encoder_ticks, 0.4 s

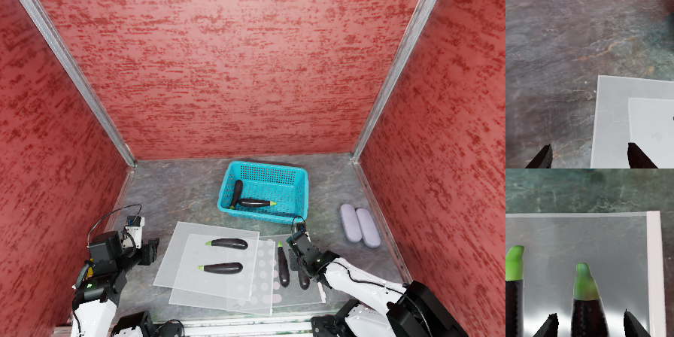R joints 35 71 25 -19 13 28, 230 -199 27, 48 3 -87, 7 -100 1, 47. L joints 12 41 32 -33 13 10, 251 317 155, 75 -6 -66, -8 -100 0, 56. Camera -62 -28 881, 64 -1 -77, -4 -100 -1
2445,2852,2333,1831,2196,2363,47,2184,2514,2407,1674,2193,2167,56

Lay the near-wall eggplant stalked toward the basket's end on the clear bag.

2426,2735,2462,1581,2192,2350,57,2184,2514,2407,1674,2193,2167,56
